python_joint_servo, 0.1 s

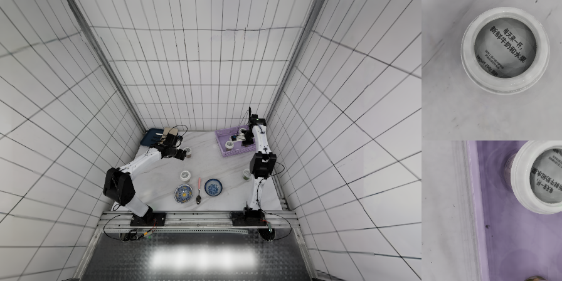R joints -6 124 129 -83 -15 -104, 456 -303 183, 21 24 -95, 96 15 25, 40. L joints -23 94 75 -40 -4 -1, 386 151 149, 48 -15 -86, -35 -94 -4, 90. Camera -127 -78 901, 64 0 -77, 0 -100 0
right.servo_j([-0.100, 2.172, 2.253, -1.448, -0.262, -1.822])
right.gripper.move(0.040)
left.servo_j([-0.401, 1.648, 1.310, -0.699, -0.065, -0.020])
left.gripper.move(0.090)

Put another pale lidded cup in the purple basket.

right.servo_j([-0.136, 2.144, 2.180, -1.438, -0.286, -1.955])
right.gripper.move(0.034)
left.servo_j([-0.397, 1.650, 1.340, -0.668, -0.021, -0.009])
